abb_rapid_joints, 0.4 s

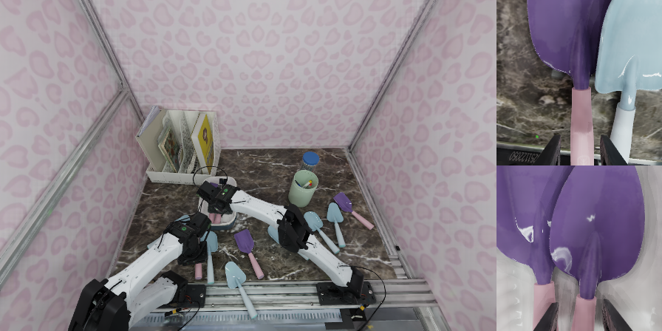R joints 59 149 139 -59 15 59, 337 174 48, 39 16 -91, 0 -98 -17, 34. L joints -28 58 33 -64 -1 -36, 115 247 48, -1 0 -100, 16 -99 0, 35. Camera -119 60 894, 64 -2 -77, -2 -100 1
T_ROB_R: MoveAbsJ [58.6,149.1,139.2,-59.2,15.0,58.6], vmax, fine, tool0;
T_ROB_R: g_MoveTo 34.3;
T_ROB_L: MoveAbsJ [-28.1,58.2,32.7,-64.2,-0.5,-36.5], vmax, fine, tool0;
T_ROB_L: g_MoveTo 34.9;

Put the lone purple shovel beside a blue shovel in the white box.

T_ROB_R: MoveAbsJ [58.4,143.2,138.4,-59.9,13.9,58.9], vmax, fine, tool0;
T_ROB_R: g_MoveTo 34.7;
T_ROB_L: MoveAbsJ [-28.7,61.4,27.1,-55.1,-0.8,-37.5], vmax, fine, tool0;
T_ROB_L: g_MoveTo 34.8;
